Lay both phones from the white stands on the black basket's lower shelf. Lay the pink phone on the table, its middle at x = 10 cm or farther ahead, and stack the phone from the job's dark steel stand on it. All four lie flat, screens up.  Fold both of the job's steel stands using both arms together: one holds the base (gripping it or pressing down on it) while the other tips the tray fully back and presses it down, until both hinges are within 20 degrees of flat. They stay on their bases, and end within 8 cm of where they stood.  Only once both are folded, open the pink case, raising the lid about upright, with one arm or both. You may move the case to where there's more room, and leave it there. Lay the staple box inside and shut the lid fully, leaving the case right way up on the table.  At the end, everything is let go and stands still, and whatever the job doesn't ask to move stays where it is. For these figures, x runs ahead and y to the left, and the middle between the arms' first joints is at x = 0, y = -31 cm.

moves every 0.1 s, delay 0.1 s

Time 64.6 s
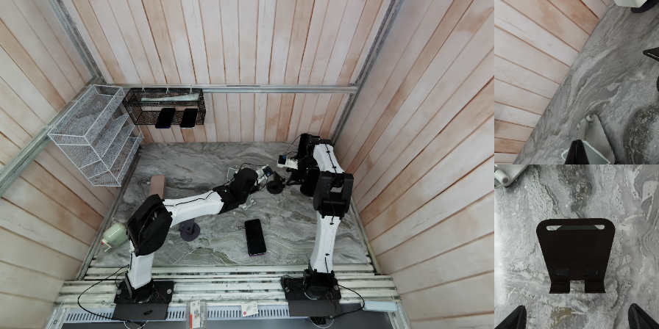C551 R549701395449586505513502599078 L512683387526540588543577452000

L543575485502522546500
L541578487503523545500
L532569491502518536500
L525559492501514529500
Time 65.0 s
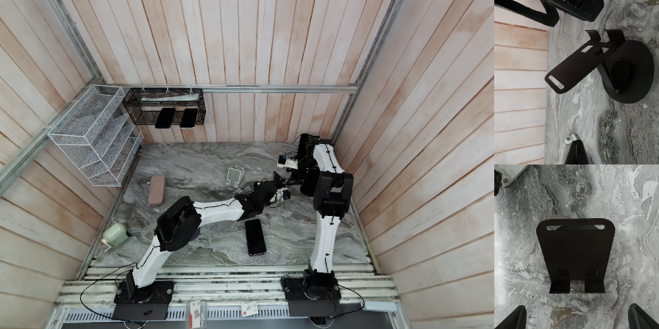C551 R549701395449586505513502599078 L528705384528548583499587450000

L513537493500509519500
L505521494499505512500
L499512494498502507500
L499511495498501505500
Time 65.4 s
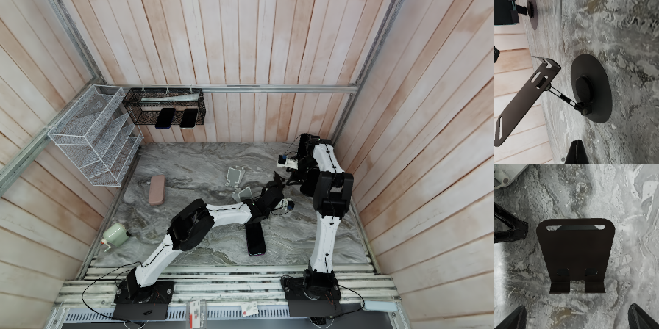C551 R549701395449586505513502599078 L531711384528550582485587452000

L498512494497500505500
L498512494497500505500
L498512495498500504500
L498512495498500503500
